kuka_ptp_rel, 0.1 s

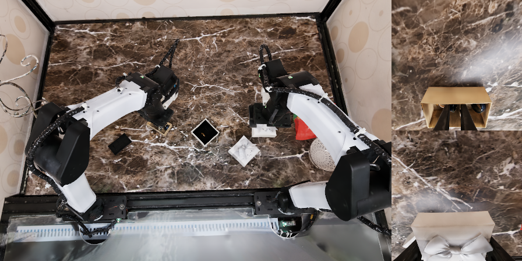R joints 14 88 61 -63 0 16, 245 -246 92, -1 0 -100, -5 -100 0, 75. L joints -36 113 76 -53 0 -1, 287 100 37, 0 -1 -100, -56 -83 1, 13. Camera 4 -27 811, 30 0 -95, -3 -100 -1

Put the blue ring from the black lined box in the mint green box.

R: GRIP(71.9)
L: PTP_REL {A1 0.01, A2 -0.62, A3 1.16, A4 -1.68, A5 0.00, A6 -0.02}
L: GRIP(22.0)
